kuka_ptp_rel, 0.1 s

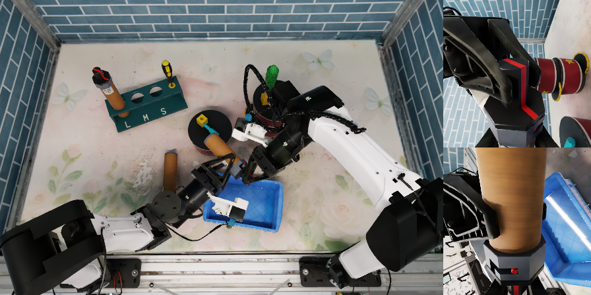R joints 26 98 82 -81 -47 -15, 200 -69 180, -41 62 -67, 43 -52 -74, 20. L joints -58 96 22 77 -12 90, 243 -28 178, 69 -73 6, 4 -5 -100, 37. Camera 10 -12 845, 37 1 -93, 0 -100 -1

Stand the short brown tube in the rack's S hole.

R: PTP_REL {A1 0.08, A2 -0.05, A3 0.14, A4 0.05, A5 0.18, A6 0.04}
R: GRIP(8.3)
L: PTP_REL {A1 0.00, A2 -0.02, A3 -0.04, A4 0.09, A5 0.02, A6 0.02}
L: GRIP(26.5)
